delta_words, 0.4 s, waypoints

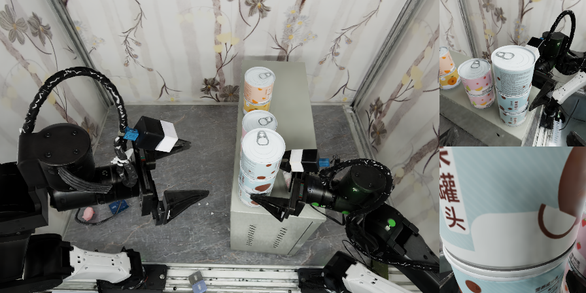R 78 498 257, -96 0 30, 29 4 95, 94. L -57 381 214, 90 30 33, 34 -1 -94, 93. Camera 926, -2 83 56, 100 2 0

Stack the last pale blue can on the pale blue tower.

R right 24 up 13 near 14 tipaway 2 ccw 2 tipleft 2 L right 4 down 6 away 2 tipleft 1 open 1
